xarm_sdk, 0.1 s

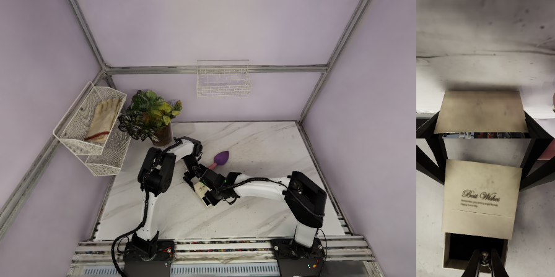R 220 39 50, 25 23 -94, 67 -75 -1, 12. L 284 99 30, -43 -29 -86, 58 -82 -1, 78. Camera -117 63 888, 63 -1 -77, -2 -100 0
right.set_servo_cartesian([219.7, 39.3, 50.1, -179.5, -20.0, 41.5])
right.set_gripper_position(111)
left.set_servo_cartesian([283.9, 98.5, 30.4, -179.5, 31.0, 35.5])
left.set_gripper_position(720)

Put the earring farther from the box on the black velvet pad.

right.set_servo_cartesian([219.7, 40.9, 38.6, -180.3, -20.8, 41.6])
right.set_gripper_position(56)
left.set_servo_cartesian([283.7, 98.7, 30.5, -179.4, 31.1, 35.5])
left.set_gripper_position(671)
